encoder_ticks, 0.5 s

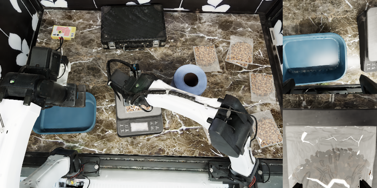R joints 60 123 99 -54 15 49, 269 74 65, 32 5 -95, 15 -99 0, 59. L joints -4 64 67 -78 -1 -4, 210 293 197, 25 0 -97, 0 -100 0, 95. Camera -1 53 821, 35 0 -94, 3 -100 1
2733,3449,3171,1429,2217,2604,59,2007,2776,2814,1162,2033,2006,95

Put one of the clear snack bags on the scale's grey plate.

2735,3451,3180,1415,2221,2608,46,2007,2776,2814,1162,2033,2006,95
